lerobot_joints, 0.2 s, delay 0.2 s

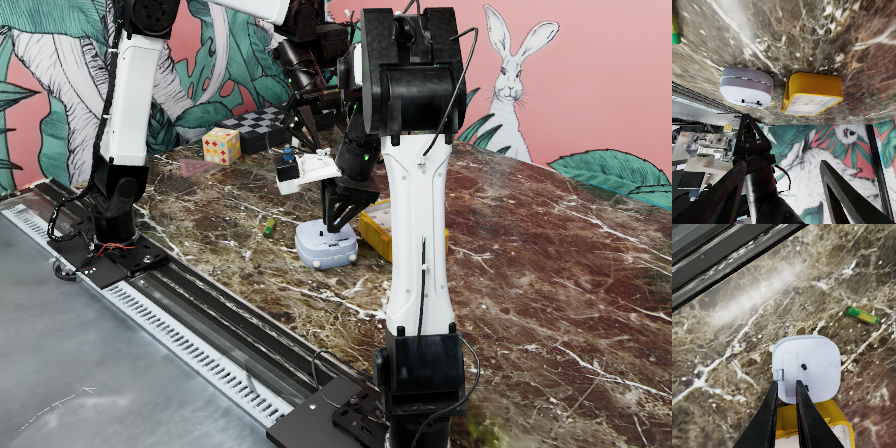R joints 49 114 90 -66 -19 -101, 206 17 77, -25 20 -95, 52 85 4, 17. L joints -11 108 85 -68 49 -92, 310 110 146, -18 -73 -65, 98 -20 -4, 71. Camera -406 -567 579, 62 59 -51, 69 -73 0
{"right_j1.pos": 49.1, "right_j2.pos": 114.4, "right_j3.pos": 90.1, "right_j4.pos": -66.1, "right_j5.pos": -18.8, "right_j6.pos": -100.5, "right_grip.pos": 18, "left_j1.pos": -10.7, "left_j2.pos": 107.7, "left_j3.pos": 84.6, "left_j4.pos": -68.2, "left_j5.pos": 48.6, "left_j6.pos": -91.7, "left_grip.pos": 76}

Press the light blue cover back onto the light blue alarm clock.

{"right_j1.pos": 47.0, "right_j2.pos": 102.1, "right_j3.pos": 77.1, "right_j4.pos": -53.1, "right_j5.pos": -23.5, "right_j6.pos": -79.8, "right_grip.pos": 49, "left_j1.pos": -10.5, "left_j2.pos": 108.2, "left_j3.pos": 84.8, "left_j4.pos": -69.3, "left_j5.pos": 48.8, "left_j6.pos": -92.0, "left_grip.pos": 77}
